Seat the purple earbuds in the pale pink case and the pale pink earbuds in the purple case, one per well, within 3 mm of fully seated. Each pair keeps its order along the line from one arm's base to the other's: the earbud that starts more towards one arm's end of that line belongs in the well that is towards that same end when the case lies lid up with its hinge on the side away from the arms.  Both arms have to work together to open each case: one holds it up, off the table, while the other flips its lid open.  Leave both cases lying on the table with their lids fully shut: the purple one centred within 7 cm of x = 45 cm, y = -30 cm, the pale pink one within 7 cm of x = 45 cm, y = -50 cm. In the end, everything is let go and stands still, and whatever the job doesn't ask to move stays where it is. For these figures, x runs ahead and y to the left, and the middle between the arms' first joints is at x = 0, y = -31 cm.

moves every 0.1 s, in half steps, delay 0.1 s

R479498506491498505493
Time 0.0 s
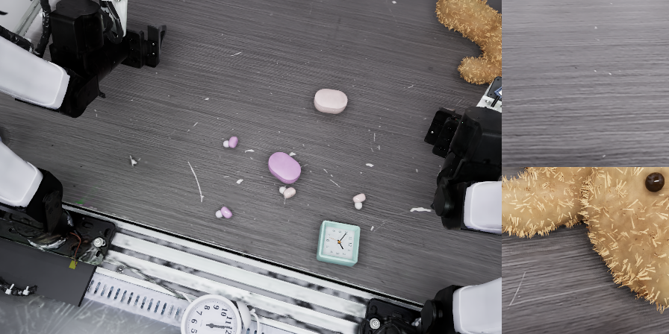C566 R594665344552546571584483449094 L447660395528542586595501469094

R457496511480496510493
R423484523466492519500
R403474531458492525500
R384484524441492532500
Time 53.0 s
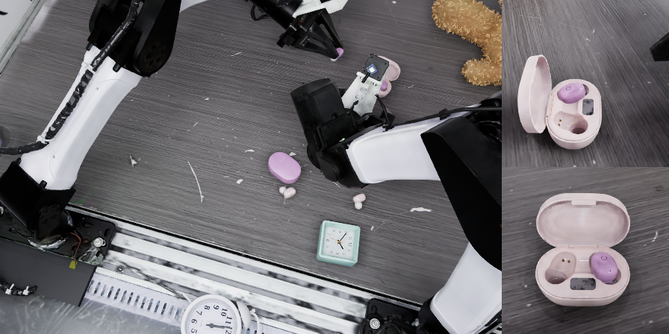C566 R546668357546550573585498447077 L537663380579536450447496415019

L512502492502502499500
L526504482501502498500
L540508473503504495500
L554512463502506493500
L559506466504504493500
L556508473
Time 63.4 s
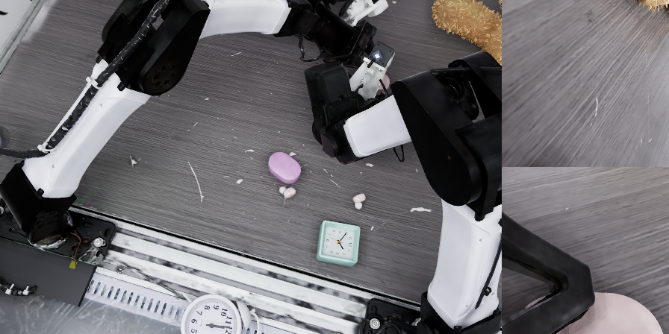C566 R552676370551548571581500442056 L558669375582554478538422449000

L490510482492502507500
L490510482492502507500
L490510482492502507500
L488510483492502507500
L490502482493502506500
L489494484493502504500
L492488488495500504500
L496482493496500501500
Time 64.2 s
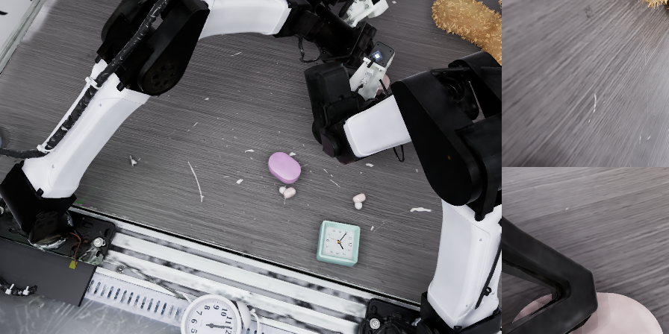C566 R552676370551548571581500442056 L557669375581554478538422449000

L497480497
L500478500498500499500
L500478500
L500478500
L500478500
L500478500
L500478500
L501480502
L502480501
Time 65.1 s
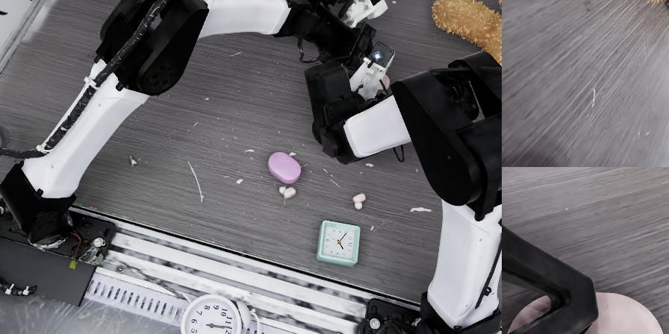C566 R552676370551548571581501441056 L557669374581555477539422451000

L504480505
L506480505
L506480507505500494500
L506484507
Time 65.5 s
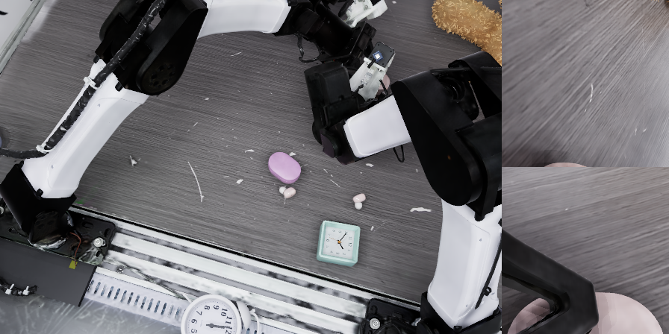C566 R552676370551548571581501441056 L557668374580555476539422451000

L504488505
L504494505
L503498503
L503500503
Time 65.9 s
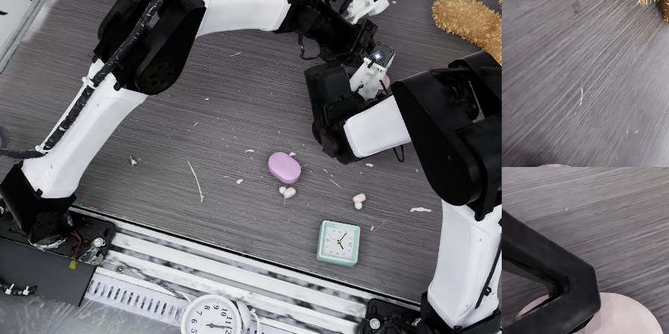C566 R552676370551548571581501441056 L557666374581554477538422451000

hold
hold
hold
L498504501
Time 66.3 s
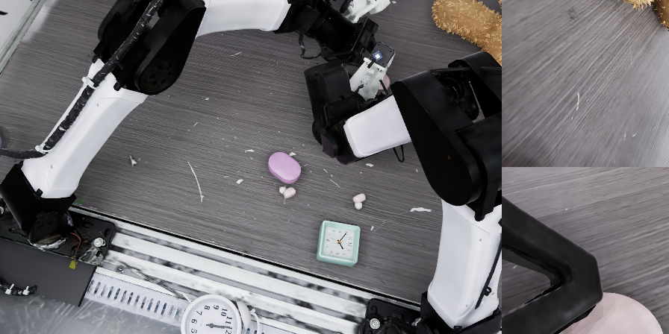C566 R552676370551548571581501441056 L557666374582553477537422450000

L498504501
L498506499
L498506499
L498504499
R502500499498500501520 L498506499
R500500500498500501520 L498504499
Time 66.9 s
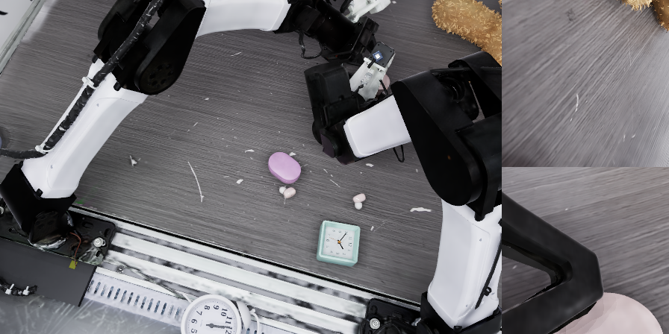C566 R552676370551548571581501441061 L557665374582553478537422450000

R500500500498500501514 L498504499
L498504499
L498506499
L498504499
R495496497 L498504499
R493490492 L498504499
R483478478 L500500500
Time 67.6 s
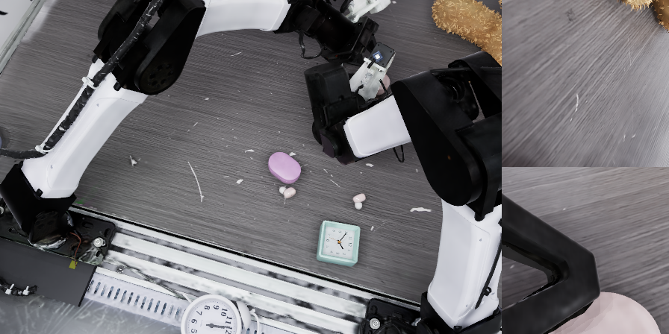C566 R553676369552548571581500441074 L557666374582553477537422450000

R475464466 L501496502
R460448451 L501488502502500499500
R453434447 L503482503
R460428456511502501500 L503478503
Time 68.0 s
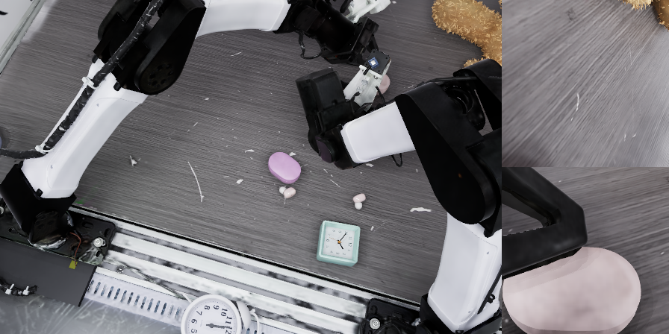C566 R547674362550553569582497443075 L557666374582553477537422449000

R473432464513506500500 L503474503501500498500
R490448480512508498500 L503474503
R500462492512508498500 L504472505
R502466501514506498500 L503476503
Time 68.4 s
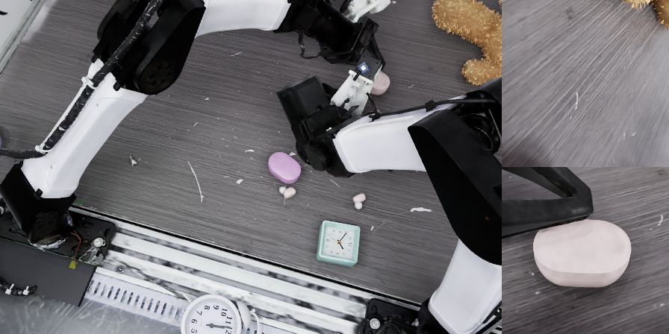C566 R544670356550553568582497443075 L557665374582553477537422449000

R500464508515504500500 L503480503
R499462511516504499500 L504484501
R497462511516502499500 L504484501
R495464512515502500500 L504484501
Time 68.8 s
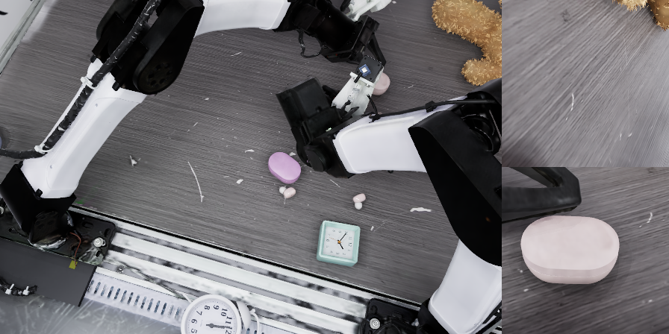C566 R545669356551552568581496442075 L557664374582553478536422449000

R495472510513500502500 L503484503
R497484509509500502500 L503486503
R497494505 L502492501
hold
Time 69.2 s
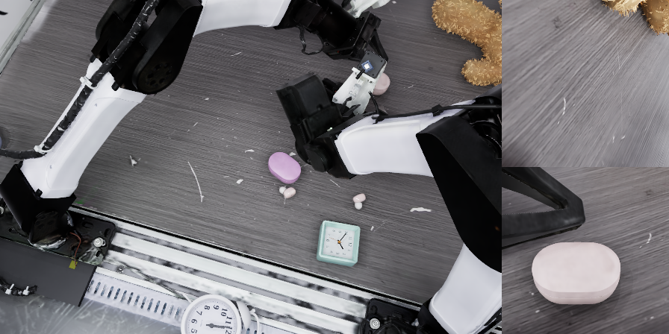C566 R544665357552548571581501441075 L558662375582552478535422448000

L499504498
R500504500 L499504498
R499504498 L499504498
R500504500 L498504501
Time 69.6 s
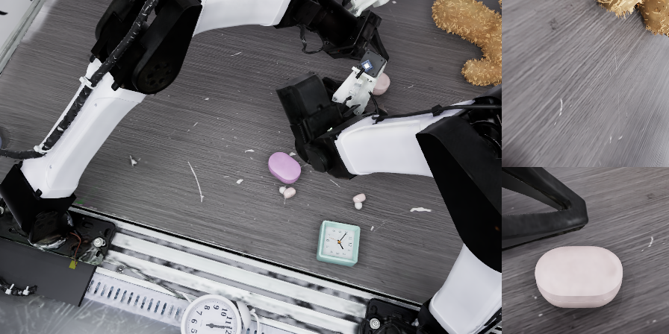C566 R544665358551548571581501441075 L558662375582552478536422449000

R500504500 L498504501
L498504501
R498504501 L499504498
R500504500 L499504498
L499504498
R491492492491500505513 L486490502506500498500
R483482484484500511513 L474474504510500497500
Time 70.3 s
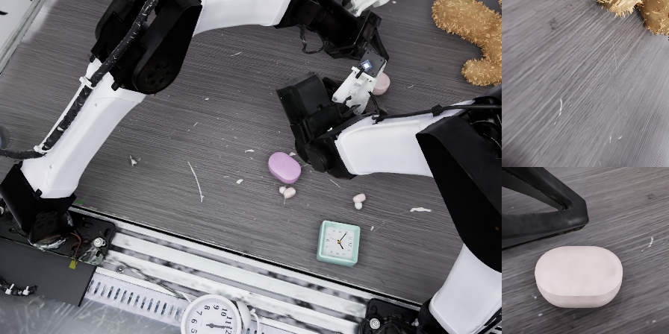C566 R544665357552548571581500441081 L558662375582552478536422449000

R458478465470502524507 L448462499531504493540
R436472453460502535500 L430450498550506485540
R420482428446504543500 L412450499570508481540
R423498404432506545500 L407452505582508475539
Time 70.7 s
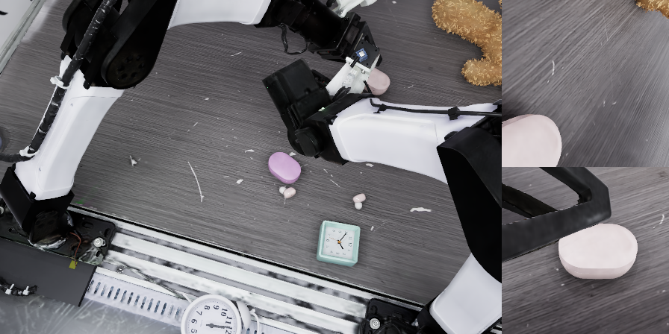C566 R534660354543563565582504442087 L546656370583553481531428438048

R426508387422508546500 L406456507592510474530
R426506378418508548500 L406458507594510474511
R425504374418508548500 L409456509596510473500
R422504373418508548500 L409454509598510472500
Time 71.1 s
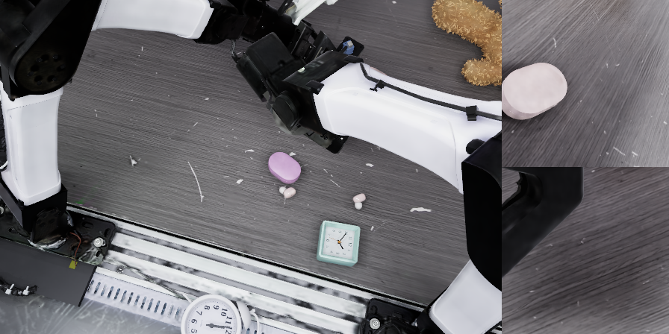C566 R521657342524588541581505442087 L528649366588547495520455413077

R432504385425508541500 L405454504598510472500
R440504397429510536500 L404456500597510475500
R453506414441506526500 L406454499595510476500
R462504428451506519500 L407450497595512476500
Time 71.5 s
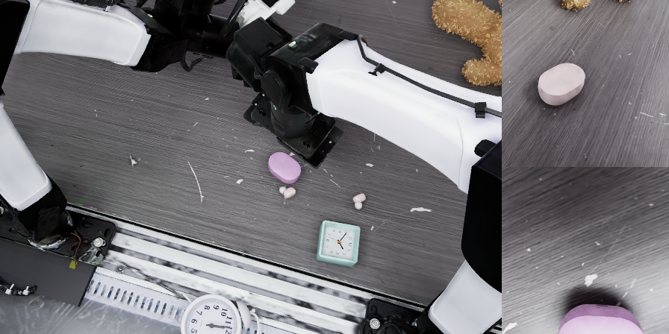C566 R510656331505599514579505439087 L510643364593536509512493401077

R478504446464504511500 L419454493585512477500
R487502462475504506500 L428460490577512479500
R494502473482504503500 L449470490560512484500
R497500478485502500500 L464478490548510487500
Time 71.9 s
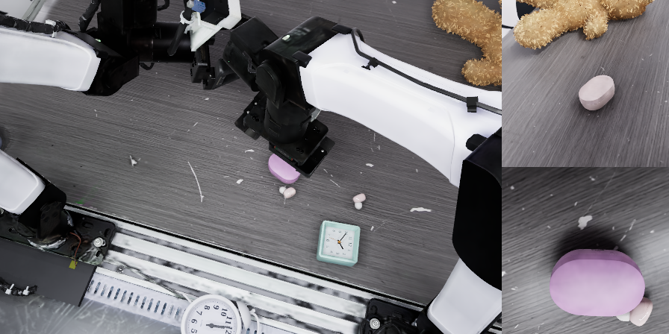C566 R508656327500600505578503438087 L497637363596522515509528404077

R499500482487502500500 L482488495531508493500
R499500482487502500500 L493500496518504497500
R500500485489502499500 L498506499508502500500
R501502489493502498500 L498512501
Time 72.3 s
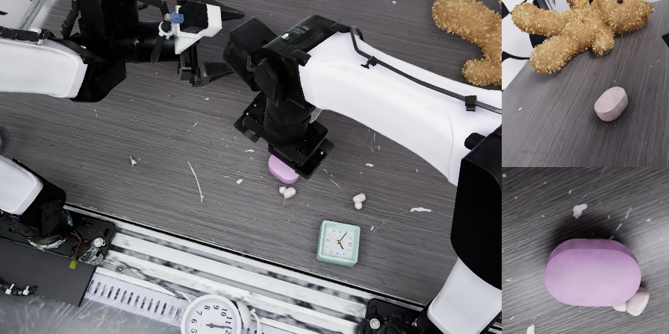C566 R507656325499600501578501437087 L495634362598517514506539408077

R502500493 L498512501
L499514502
L499514502
L499514502
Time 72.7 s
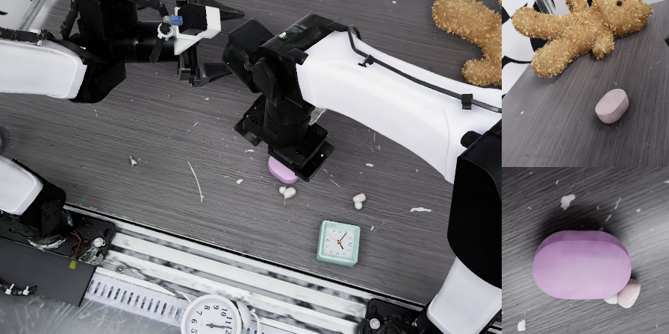C566 R508656324500600499577499437087 L495633362598516514506541409077

L499514504
L499512504
L499508504
L499504502
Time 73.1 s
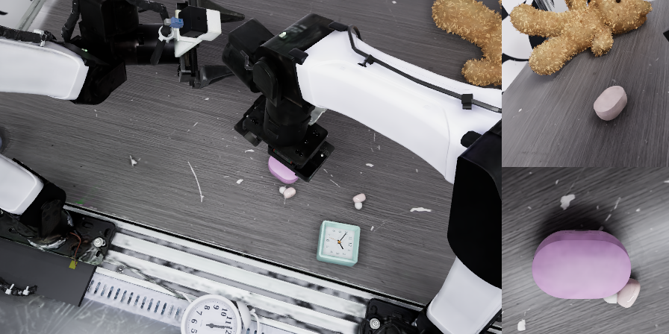C566 R508656324500600499577499437087 L495635362598516514506540409077

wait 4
R505518509501502502500
R512538517501502504500
R514552519502504506500
R516562512
R511556509
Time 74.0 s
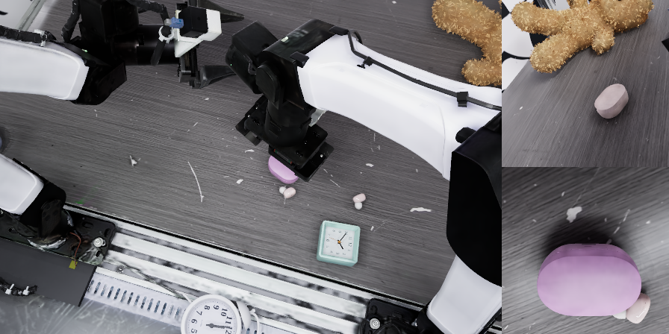C566 R509661326499600500576500435087 L495635362598517514507540409077

R505546509502500506500
R505538509502500506500
R508530506
R507528504
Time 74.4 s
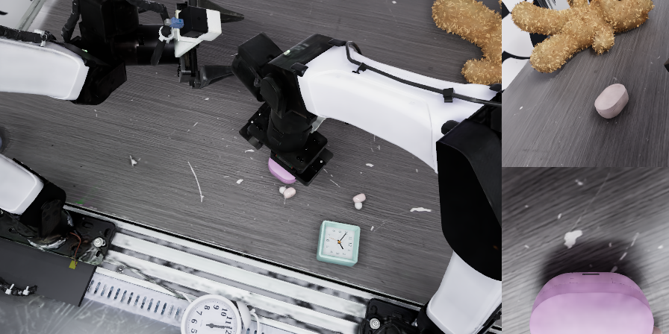C566 R509666327497600501576503435087 L495635362598517514507540409077

R506530500
R508532498
R509534495
R509528495
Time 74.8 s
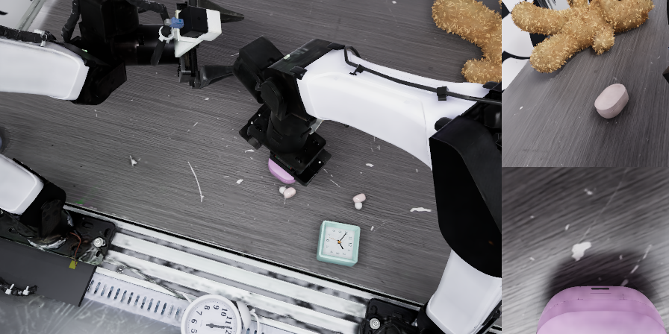C566 R508668328497600502576503435087 L495635362598517515507540409077

R509522495
R509516495
R509516495
R511516495
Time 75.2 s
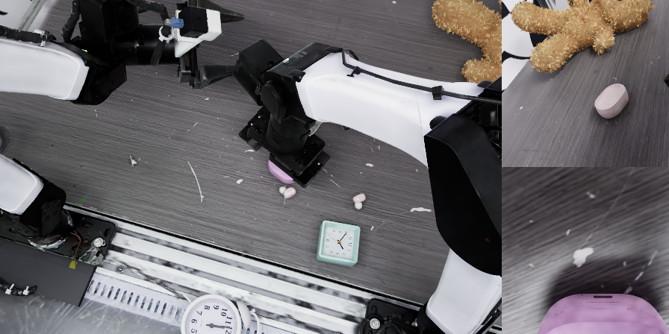C566 R508669328497600502576504435087 L495635362598517515507540409077

R509512495496500501495
R506506498498500501495
R502502499500500500490
R499502498500500500490
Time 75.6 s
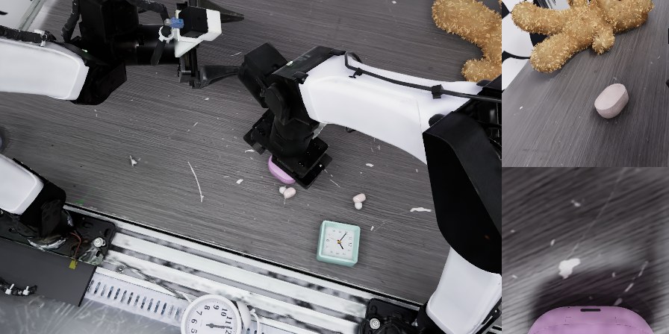C566 R509671328496600501576503435080 L495635362598517515507540409077

R499502498500500500490
R499500498500500500490
R500500500500500500490
R500498500500500500490
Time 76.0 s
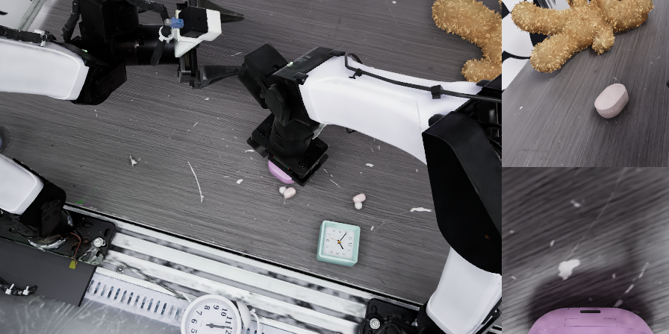C566 R510671327496600501576503435064 L495635362598517515507540409077

R500498500500500500490
R500498500500500500490
R500500500500500500490
R500498500500500500495
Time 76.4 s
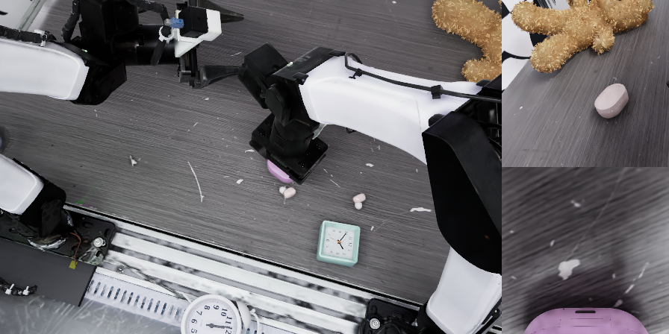C566 R510671327496600501576503435058 L495635362598517515507540409077

R500500500500500500495
R500500500500500500495
R500498500500500500505
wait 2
R500480500
R500460500502504501500
R503432524508518506500
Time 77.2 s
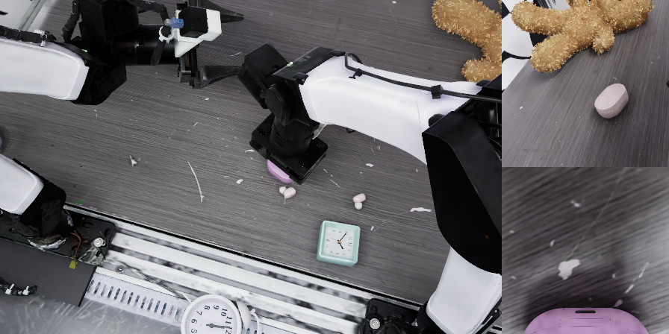C566 R510671327497600500576502435058 L495635362598517515507540409077

R505408551516532512500
R508386588525548520500
R513380607530556524500
R516384614530560524500
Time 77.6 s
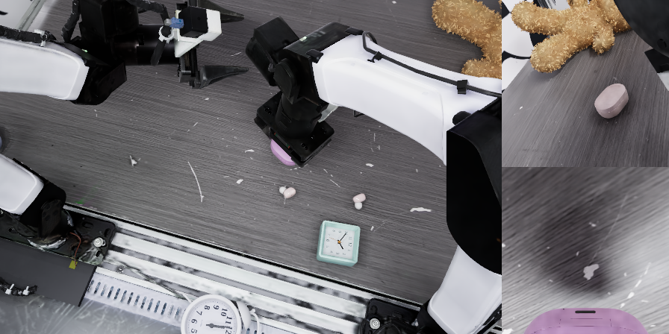C566 R511660337492599508563512423058 L495635362598517515507540409077

R517388612528562525500
R515390612528562525500
R515394612528562525500
R514412600523556522500
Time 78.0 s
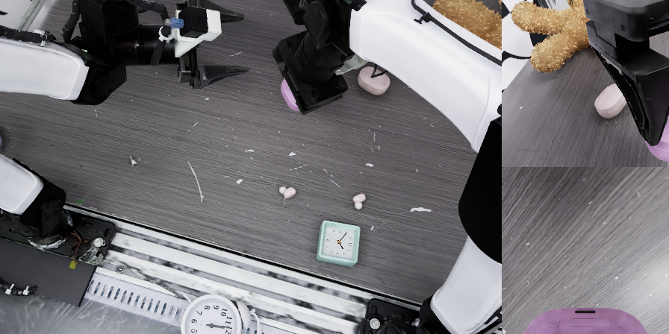C566 R515644355485595526535530411058 L495635362598517515507540409077

R513430590520550517500
R512450567514540512500
R510458553513532509500
R508468535510522505500
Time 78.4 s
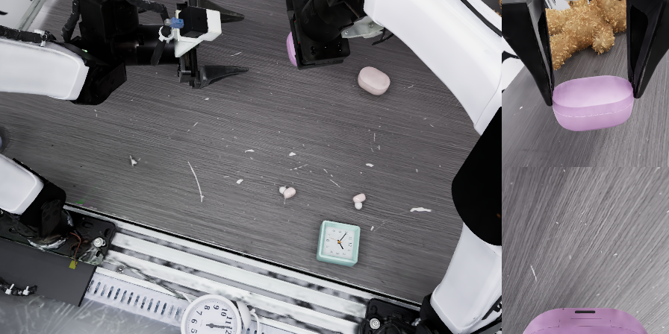C566 R516637365484592535515537408058 L495635362598517515507540409077

R508472525509514503500
R506478519507510502500
R506480519507508502500
R504480520509506502500
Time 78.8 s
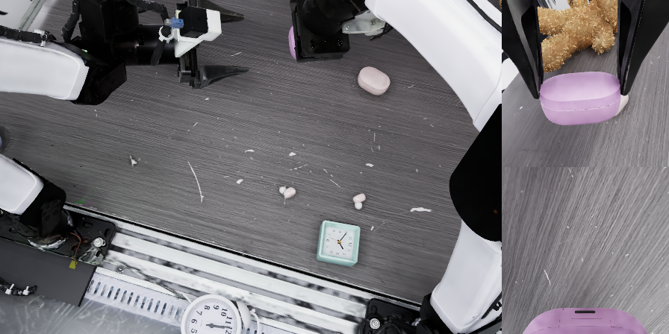C566 R516636366484592535511537408058 L495635362598517515507540409077

R504480520509506502500
R503480518509506502500
R500484515506504500500
R501492510
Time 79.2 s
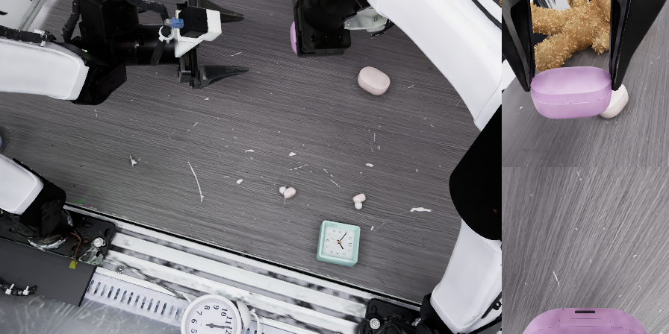C566 R517634368485591538508539409058 L495635362598517515507540409077

R500498506
hold
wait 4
L515500514
L531502528
